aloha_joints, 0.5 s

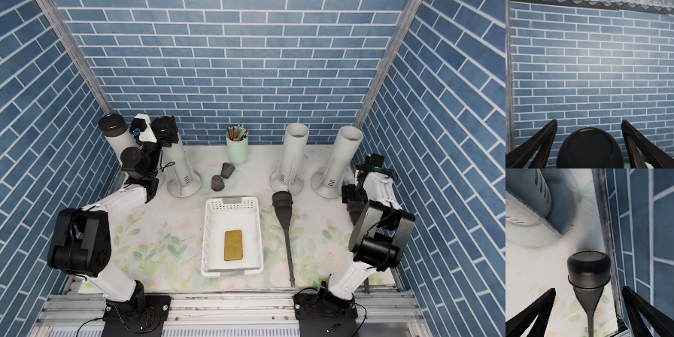R joints -24 100 77 -49 9 -18, 346 -494 110, 22 -27 -94, -18 -96 24, 91. L joints -6 96 60 59 0 1, 499 248 387, 91 -11 39, -11 -99 -1, 91. Camera -128 -57 881, 64 -2 -77, -1 -100 1
[-0.108, 1.669, 1.048, 1.026, -0.004, 0.013, 0.98, -0.419, 1.751, 1.345, -0.847, 0.155, -0.315, 0.99]

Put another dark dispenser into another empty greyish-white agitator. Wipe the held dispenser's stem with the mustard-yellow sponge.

[-0.239, 1.270, 0.859, 0.594, -0.112, -0.050, 1.00, -0.419, 1.751, 1.345, -0.847, 0.155, -0.315, 1.00]
